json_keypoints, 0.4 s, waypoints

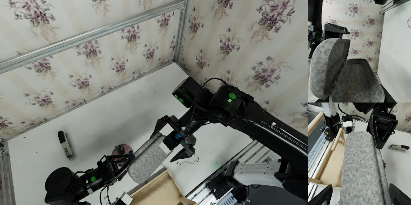R 230 -83 303, -3 81 -59, 97 16 17, 89. L 258 22 267, -6 -99 -9, 3 8 -100, 65. Camera 151 1 757, 44 -28 -86, -54 -84 0
{"right": {"points": [233.4, -179.7, 373.8, 177.1, -91.1, 293.9, 283.3, -74.0, 312.8]}, "left": {"points": [265.6, 141.5, 277.7, 259.8, 25.8, 225.0, 257.1, 18.6, 309.9]}}

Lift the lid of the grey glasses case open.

{"right": {"points": [231.4, -179.7, 373.8, 172.7, -91.0, 295.6, 279.4, -72.3, 314.0]}, "left": {"points": [265.3, 142.5, 276.0, 259.0, 25.1, 243.2, 257.8, 21.3, 287.7]}}
